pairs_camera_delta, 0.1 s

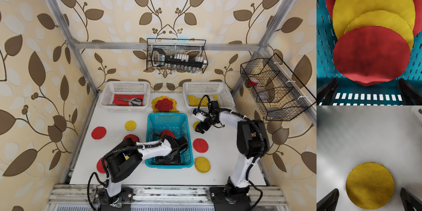R 290 140 1004, -29 38 88, 66 -59 47, 93. L 52 324 856, -2 59 81, 100 1 1, 93. Camera 900, 0 -62 -79

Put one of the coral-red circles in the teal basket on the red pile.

R: position x=-1 y=+6 z=+11 rotation rx=+0.1 ry=+0.0 rz=+0.0 | L: position x=+3 y=+3 z=+8 rotation rx=+0.4 ry=+0.8 rz=+0.3
